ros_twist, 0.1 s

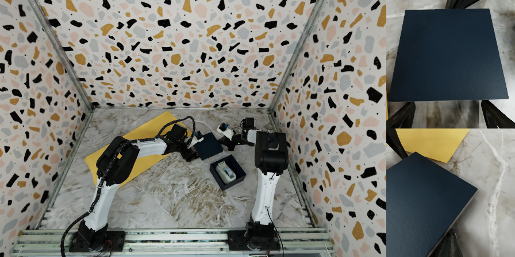R 478 -217 19, 33 74 -59, 91 -42 -2, 0. L 418 -76 20, 30 -63 -72, -90 -43 0, 83. Camera -145 -44 875, 64 -3 -77, -1 -100 2

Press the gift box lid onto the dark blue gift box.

right_twist: {linear: {x: -0.001, y: -0.008, z: 0.069}, angular: {x: -0.01, y: 0.00, z: -0.05}}
right_gripper: {position: 0.000}
left_twist: {linear: {x: -0.009, y: 0.019, z: 0.010}, angular: {x: 0.07, y: 0.08, z: 0.02}}
left_gripper: {position: 0.083}
